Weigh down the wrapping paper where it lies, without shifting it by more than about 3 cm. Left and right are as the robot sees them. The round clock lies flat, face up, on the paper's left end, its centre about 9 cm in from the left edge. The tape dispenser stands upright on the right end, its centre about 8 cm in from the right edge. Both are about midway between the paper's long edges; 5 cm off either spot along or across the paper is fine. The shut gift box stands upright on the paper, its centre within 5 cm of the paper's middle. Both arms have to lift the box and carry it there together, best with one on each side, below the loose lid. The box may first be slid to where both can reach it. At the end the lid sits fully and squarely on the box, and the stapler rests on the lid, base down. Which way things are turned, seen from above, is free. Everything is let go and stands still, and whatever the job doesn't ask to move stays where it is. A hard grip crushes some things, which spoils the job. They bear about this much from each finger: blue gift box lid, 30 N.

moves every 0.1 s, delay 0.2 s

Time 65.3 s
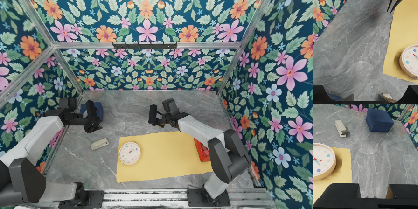C551 R491673360420556522508474596010 L417665352558568544545518412048

R511516525483492504500 L471502547502480495495
R511516521483493504500 L471502545502481495500
R511516521482494503500 L469502545503481495500
R512516522481494503500 L468503544503481494500
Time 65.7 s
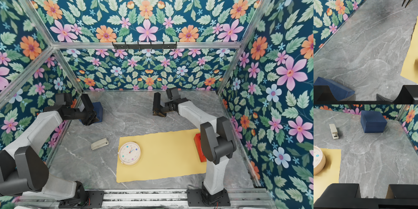C551 R493672372418555515506482598010 L409665361552566554559518421043

R511516521482494503500 L470504542503482494500
R510519507485495503500 L467504541504481494500
R508521492486496502500 L466504541504481493500
R505522485488496501500 L467504539504482493500
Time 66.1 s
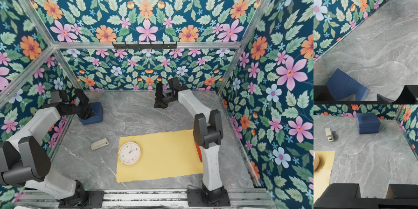C551 R496671383416554507504492600010 L399665372544562565573516434043

R502519490492497502500 L464504540505482493500
R501518495494497502500 L463505538505481493500
R501518497495498502500 L464505536505482493500
R502517498496499501500 L462508535505482492494
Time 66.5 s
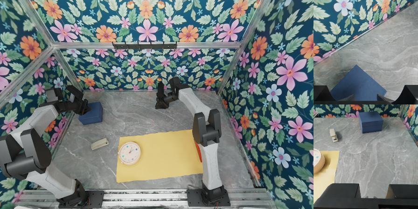C551 R496671381416554503502497600010 L389666380536558573583515446043

R503511500 L461510535506482492494
R503504501 L462512533506483492500
R502501500 L460515530506483492500
R501502500 L461516528507484492500
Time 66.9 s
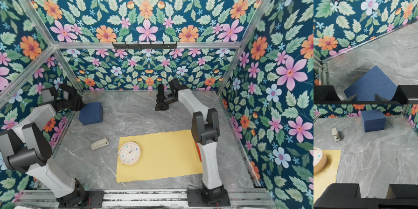C551 R496675380415553500501500600010 L376668388525553581593511464037

R500502499 L463516526507485493500
R500502499 L473512522506488494500
L478511520506490495500
L481510519506492496500
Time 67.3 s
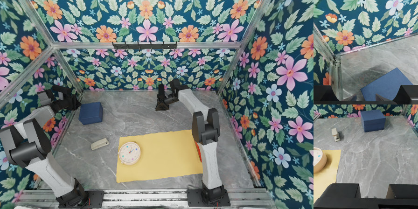C551 R497676380416554500501501600010 L366673392518549585597507476037

R499497502 L482511518505493496500
R499497502 L483514515504493496500
R499497502 L485514513503494496500
R499498502 L487513512503495497500
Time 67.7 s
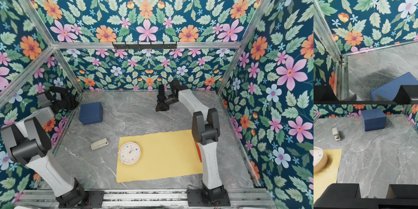C551 R497676379416554500501502600010 L362674395514546588598506482037

R499498502 L489513512503495497500
R499498502 L489513512503495497500
R500498501 L489513511502495497500
L490513510502496497500
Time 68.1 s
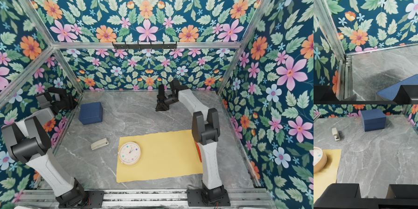C551 R497676380415553500501501600010 L359675396511544589599505485037

L492512509502497497500
L494510509502497497500
L496510508501498497500
L497510508501498498500
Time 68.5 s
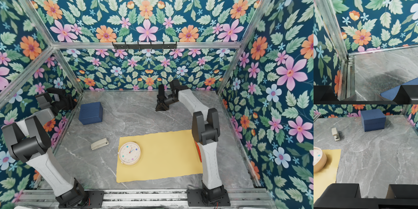C551 R497676380415553500501501600010 L357676396509543590599504488037

L497511508
L498511507
L498510506
L500506503
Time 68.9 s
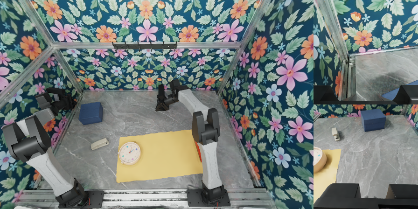C551 R497676380415553500501501600010 L357677397509542590599504489037

L500500503
L500497502
L501497502
hold
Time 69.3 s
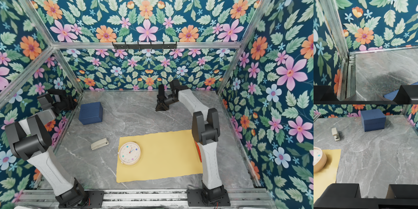C551 R497676380415553500501501600010 L356679398508542590599503490037

hold
hold
L495510502500499498500
L488521504501497497500
L494534503499497497500
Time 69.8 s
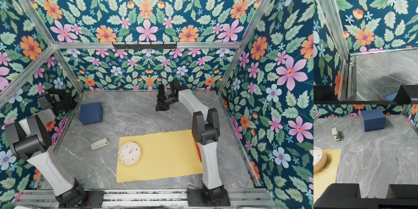C551 R497676380415553500501501600010 L356678398508541591599503490037

L501545497497498496500
L503535494497499497500
L507534494
L509535496
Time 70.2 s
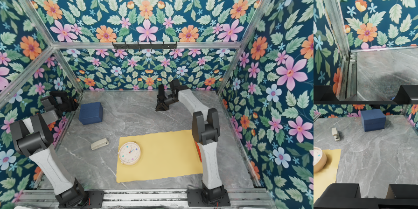C551 R497676380415553500501501600010 L355688400507542591600500492037

L521523500500501500500
L532510501500502500500
L545503504500508500500
L553498506501513500500
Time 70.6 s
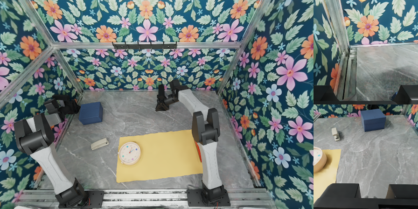C551 R497676380415553500501501600010 L356694400506542591600500493037

L553497504501515499500
L553498499500516499500
L556499497499517499500
L555499495499517499500
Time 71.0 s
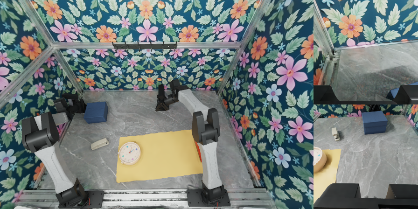C551 R497676380416554500501501600010 L370694404515541590599500484037

L558496493500513500500
L558494490501508500500
L548491489501505501500
L544484491503502501500
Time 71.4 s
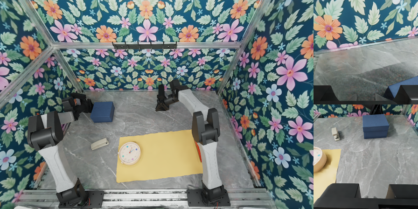C551 R497676380416554500501501600010 L385697404525543587596499473037

L541479493504500501500
L538479492505499501500
L542480491504500500500
L545483490504500500500
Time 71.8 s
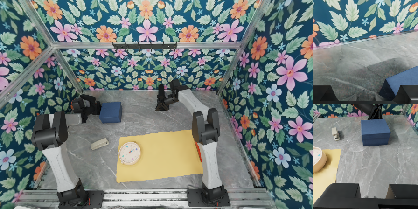C551 R497676380416554500501501600010 L400698401527543586596499470037

L542484490503499500500
L542484490503499500500
L542483489503499500500
L539483489503498500500
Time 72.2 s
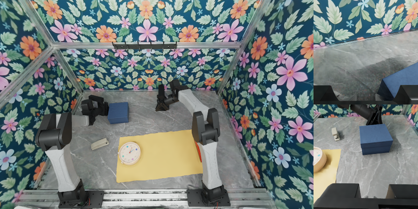C551 R497676380416554500501501600010 L414698399528543586595500470037

L541484488503498499500
L542485488502498499500
L536485489502498499500
L535485489
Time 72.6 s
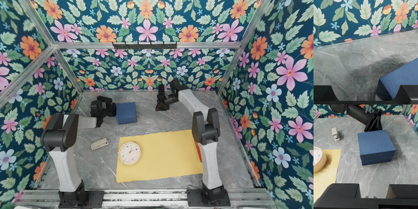C551 R497676380416554500501501600010 L426698397527543586595500470037

L533485489503498499500
L515477485502506501500
L499470482501514504500
L487461482501522506500
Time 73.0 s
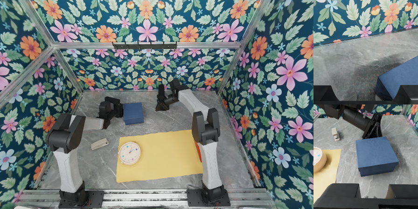C551 R497676380416554500501501600010 L437697395528543586595500469037

L481458481501527507500
L487467477500530508500
L498474473499533508500
L508480469498534508508
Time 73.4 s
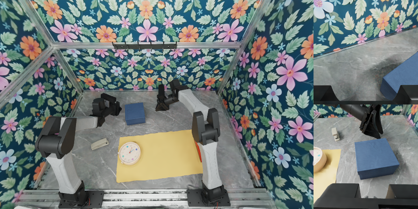C551 R497676380416554500501501600010 L429686394538542582589506456037

L511481467498534507508
L511481466499533507511
L508479466499532506505
L507484469499530506511
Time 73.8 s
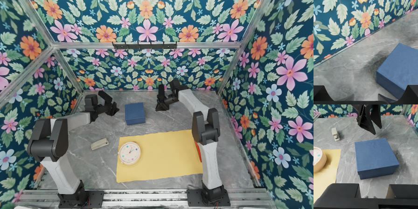C551 R497676380416554500501501600010 L430682389558547567571511431050

L507489472499528506506
L506493475499523504500
L506498475499523504505
L505502475498523504506
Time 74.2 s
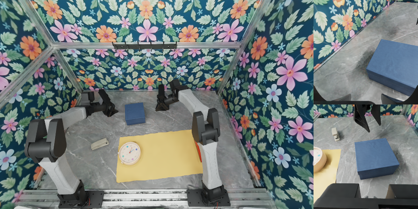C551 R497676380416554500501501600010 L431678386568550554553517417060

L504504479498519503500
L504508481497513501500
L504510481495509499500
L503509483495506498500
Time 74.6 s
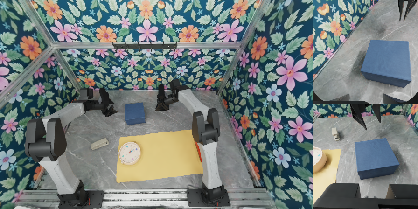C551 R497676380416554500501501600010 L431677385572552546541521411065

L503507486496505498500
L503505488497504498500
L502505490497503498500
L501504492497502499500
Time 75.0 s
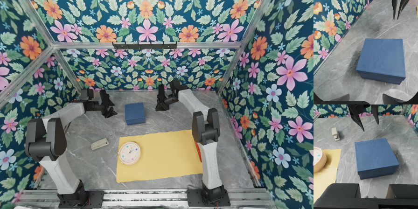C551 R497676380416554500501501600010 L431678382574553542538519409065

L501504494
L501503497
L500502499
L500502500
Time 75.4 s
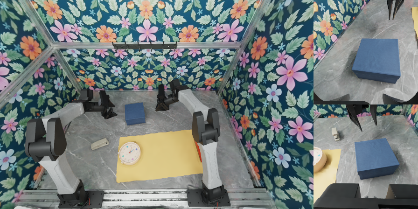C551 R497676380416554500501501600010 L432678380575553540537517409065

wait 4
R492501508507497498500 L503499499495504501500
R484502516514494497500 L506498498491509502500
R477506523521492496500 L510497498487513502500
R470516525524490495500 L514495494486516502500
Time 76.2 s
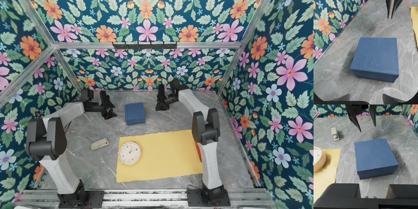C551 R496673383416554504500492600010 L432679382575556534533512406065

R471536519519489497500 L514508489488513499504
R476547515514490499500 L515520485490511497500
R483554512510492500500 L514527484492508496500
R490552507505495500500 L512519492495506496500
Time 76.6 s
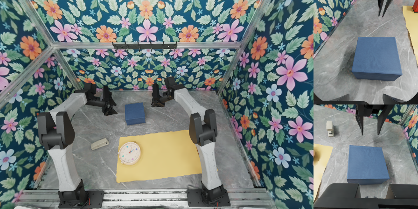C551 R487673386416554506490474596010 L433681382578559522524504403069

R493552503502496500500 L511512497499504496500
R495549502500497501500 L511507500500503496500
R494548500500497501500 L510506501501503496500
R494547498498496502500 L510508502501503497500
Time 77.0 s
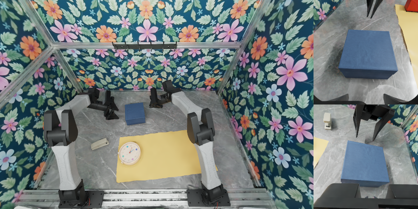C551 R486679389415553508487466593010 L434688380581557515521496402069

R494546497497496502500 L509509502501503497500
R494544496497496502500 L508507503502503497500
R494543494497496502500 L508505504503502497500
R494543492496496502500 L508505505503502498500
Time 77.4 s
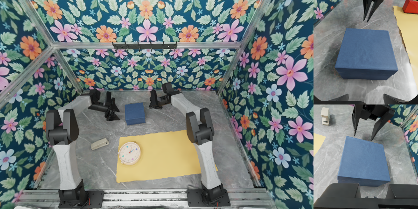C551 R485683390415552508487464592010 L435691379582555513520493402069

R494541492496496502500 L507504506504502498500
R495540492495496502500 L507503505503502499500
R495537491495496502500 L506502505504502499500
R496536491495496501500 L506500506504502499500
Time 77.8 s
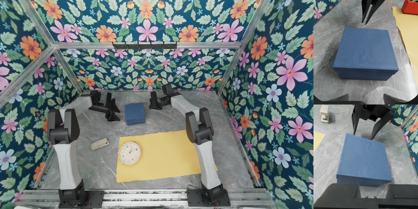C551 R485685390414551508487462592010 L436693379583554512519492402069

R496535491494497501500 L506498506504502499500
R497535491494497501500 L506499506504501499500
R498533491494497500500 L505498506504501500500
R499522493496498500500 L504498505503501500500
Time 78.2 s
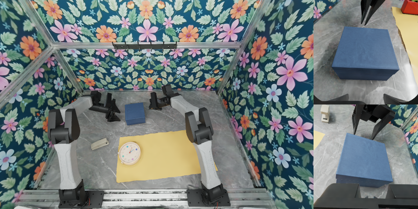C551 R484688390414550507486463592010 L436693379584554512519493402069

R498507497 L503499502
R498495500
R498492502
R498493502
